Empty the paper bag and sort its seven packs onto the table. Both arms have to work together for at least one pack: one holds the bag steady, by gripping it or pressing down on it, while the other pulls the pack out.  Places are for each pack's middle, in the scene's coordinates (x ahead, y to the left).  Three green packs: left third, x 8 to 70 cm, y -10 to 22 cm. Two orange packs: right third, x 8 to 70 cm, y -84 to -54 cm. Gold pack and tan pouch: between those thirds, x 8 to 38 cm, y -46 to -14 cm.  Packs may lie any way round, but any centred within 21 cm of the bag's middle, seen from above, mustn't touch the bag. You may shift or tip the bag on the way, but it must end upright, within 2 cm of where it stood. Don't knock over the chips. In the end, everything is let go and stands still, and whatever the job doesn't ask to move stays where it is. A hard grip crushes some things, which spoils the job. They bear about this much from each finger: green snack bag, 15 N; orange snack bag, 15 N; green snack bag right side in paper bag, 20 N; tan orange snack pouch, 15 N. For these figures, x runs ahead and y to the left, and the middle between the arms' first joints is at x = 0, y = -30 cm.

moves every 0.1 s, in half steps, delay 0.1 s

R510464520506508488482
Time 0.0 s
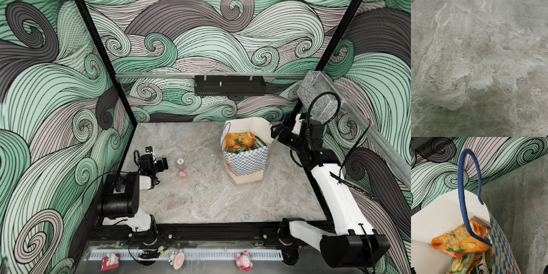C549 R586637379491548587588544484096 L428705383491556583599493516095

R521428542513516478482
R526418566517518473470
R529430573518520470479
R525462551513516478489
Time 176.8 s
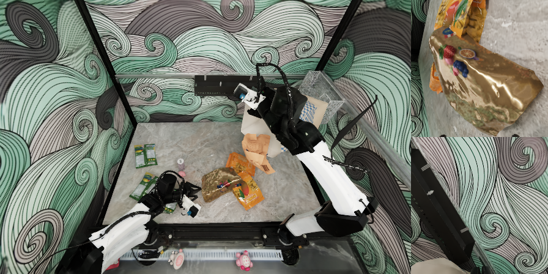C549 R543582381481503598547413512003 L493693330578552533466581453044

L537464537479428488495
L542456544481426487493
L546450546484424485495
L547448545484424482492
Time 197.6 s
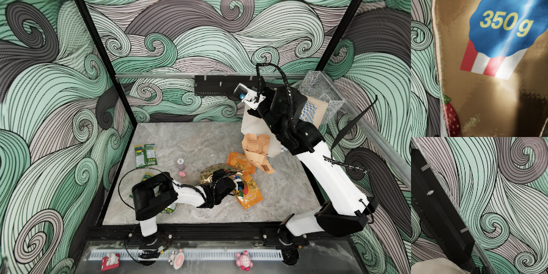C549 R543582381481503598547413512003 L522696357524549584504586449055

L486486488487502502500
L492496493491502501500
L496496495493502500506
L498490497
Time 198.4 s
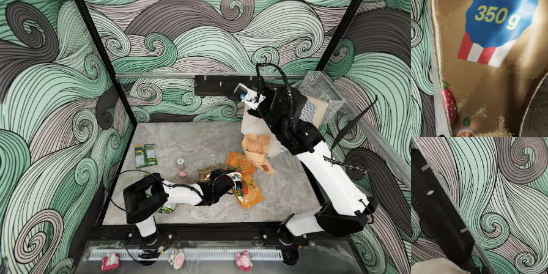C549 R543582381481503598547413512003 L519694355523555580502582443046

L502496499500500500506
hold
hold
L502498499502500499506
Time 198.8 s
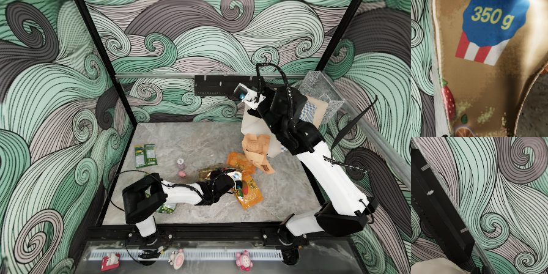C549 R543582381481503598547413512003 L519694355523555580502582443042

L502498499
hold
L501500502502500499506
hold
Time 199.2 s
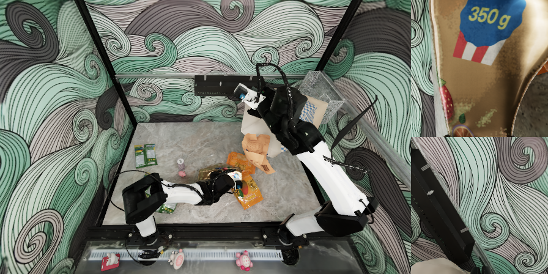C549 R543582381481503598547413512003 L519694355523555580502582443039

hold
L500500500502500499506
hold
hold
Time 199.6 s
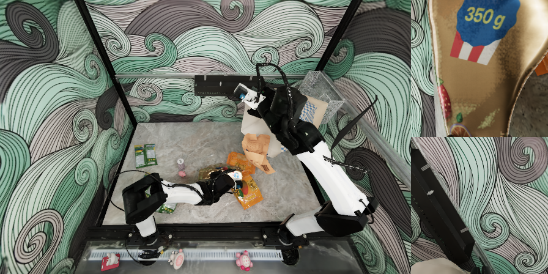C549 R543582381481503598547413512003 L519693355523555580503582443034

L498502501500500500506
L497502500
L497504500
L496504498500500503506
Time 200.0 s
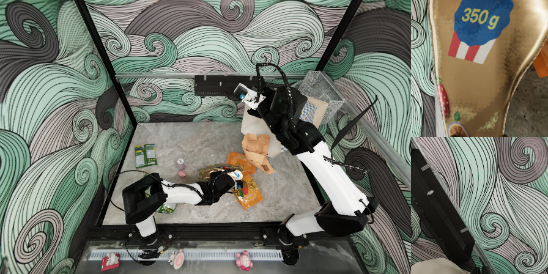C549 R543582381481503598547413512003 L520693356524554580504582443030

L496504498
L497504500
L497504500500500503506
L497504500
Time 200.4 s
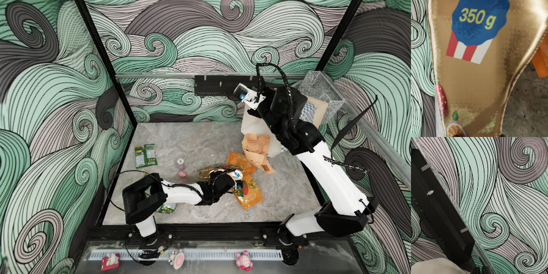C549 R543582381481503598547413512003 L520693356524554580504582443026

L497504500
L497504500500500503506
L497504500
L497504500
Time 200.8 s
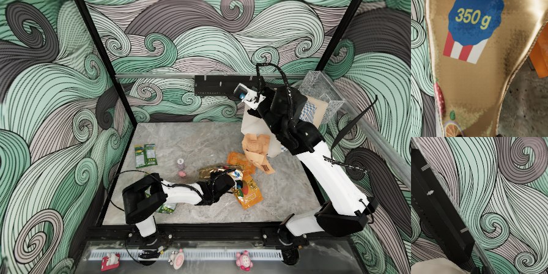C549 R543582381481503598547413512003 L520693356524554580504582443022

L497504500500500503506
L497504500
L497504500
L497504500498500501506
